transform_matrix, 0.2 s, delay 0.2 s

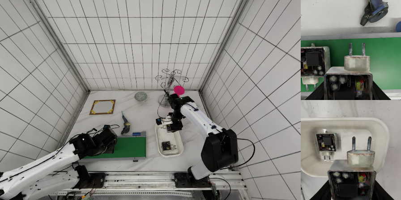R 273 -203 143, -3 10 -99, 99 10 -2, 59. L 161 189 115, 32 2 -95, -1 -100 -2, 59. Camera -54 -65 800, 65 0 -76, 0 -100 0
right matrix: -0.101 0.994 -0.028 0.273 0.989 0.103 0.102 -0.203 0.105 -0.018 -0.994 0.143; gripper: 0.059
left matrix: 0.946 -0.014 0.324 0.161 -0.021 -1.000 0.017 0.189 0.324 -0.023 -0.946 0.115; gripper: 0.059

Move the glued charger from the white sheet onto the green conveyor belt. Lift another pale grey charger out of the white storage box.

right matrix: -0.099 0.995 -0.029 0.273 0.990 0.102 0.103 -0.203 0.105 -0.019 -0.994 0.143; gripper: 0.045
left matrix: 0.932 0.022 0.362 0.159 0.017 -1.000 0.015 0.187 0.363 -0.008 -0.932 0.104; gripper: 0.045
